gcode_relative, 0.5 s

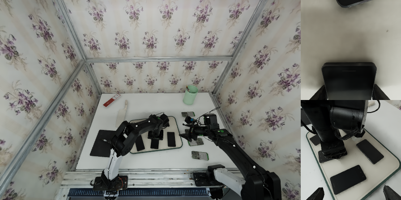R 253 -156 176, 39 74 -54, 89 -46 0, 78. L 270 19 23, 1 0 -100, -16 -99 0, 57. Camera -123 60 899, 67 -2 -75, -4 -100 -1

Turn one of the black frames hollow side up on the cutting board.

T1 G91 G1 X-1.6 Y21.4 Z-5.1 A6.6 B-1.8 C5.5 S78.4
T2 G91 G1 X-0.8 Y0.9 Z46.5 A0.0 B0.1 C-0.4 S51.8
